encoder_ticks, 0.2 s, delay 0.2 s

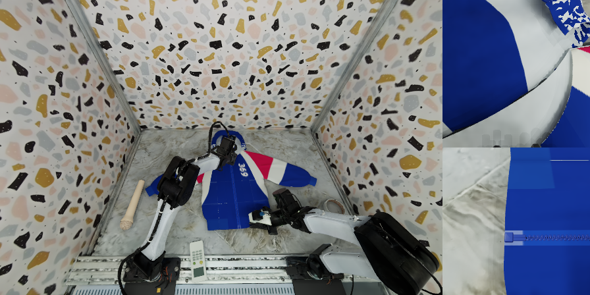R joints 28 80 19 0 -46 -51, 147 -86 31, -5 79 -61, 100 6 0, 10. L joints -33 136 98 -8 -5 -6, 521 -5 32, 64 -29 -71, -41 -91 1, 18. Camera -62 59 790, 65 -1 -76, -1 -100 1
2370,2955,2261,2042,1519,1464,10,1670,3599,3157,1956,1989,1983,18

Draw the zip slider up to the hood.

2370,2955,2261,2044,1519,1465,23,1671,3601,3156,1958,1989,1983,34
